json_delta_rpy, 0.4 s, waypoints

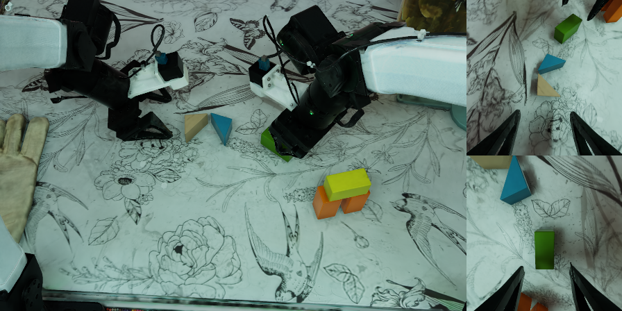R 305 -61 54, 17 23 -96, 79 -62 0, 64. L 338 154 52, 11 -65 -75, -99 -14 -2, 73. Camera -133 16 689, 53 3 -85, 5 -100 0

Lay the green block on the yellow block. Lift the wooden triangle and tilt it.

{"right": {"position": {"x": 3.6, "y": 8.0, "z": 3.0}, "rotation": {"roll": 1.0, "pitch": -0.7, "yaw": -0.2}, "grip": 0.68}, "left": {"position": {"x": -3.9, "y": -2.8, "z": -2.0}, "rotation": {"roll": -0.8, "pitch": 0.8, "yaw": -1.0}}}
